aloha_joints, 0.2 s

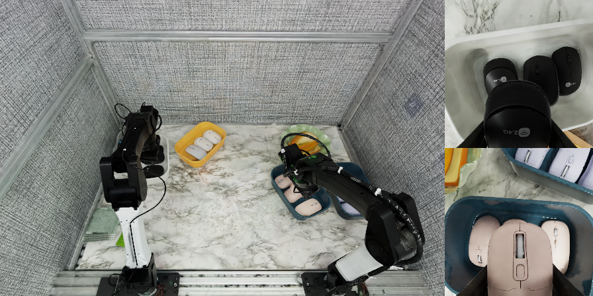R joints 25 91 67 -56 27 83, 314 -249 120, 32 -36 -87, -86 -50 -11, 58. L joints 4 125 113 -69 -9 -87, 456 360 110, 14 17 -98, 99 2 14, 59. Camera -130 69 881, 63 -1 -77, 0 -100 1
[0.063, 2.182, 1.969, -1.200, -0.165, -1.526, 0.64, 0.430, 1.588, 1.172, -0.985, 0.479, 1.441, 0.63]

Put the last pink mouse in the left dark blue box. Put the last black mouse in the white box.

[0.075, 2.224, 2.002, -1.229, -0.174, -1.591, 0.44, 0.417, 1.567, 1.095, -0.949, 0.498, 1.491, 0.39]
